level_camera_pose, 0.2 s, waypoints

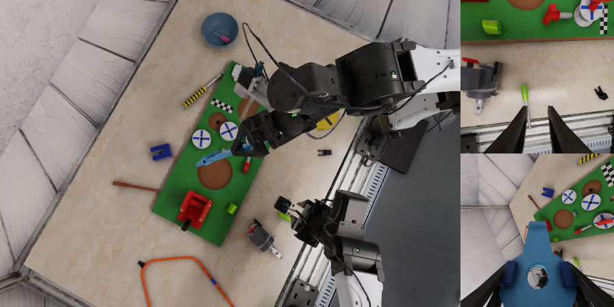R 40 525 90, -60 74 -29, 63 67 40, 82. L 180 742 -56, -27 93 26, 51 -9 85, 29. Camera 845, 0 99 13, 100 0 0
R510631272440574471563567540082 L545686236473593526551491585029

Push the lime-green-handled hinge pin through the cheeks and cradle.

R510631273440574471563567540040 L545692231464593513540503592029
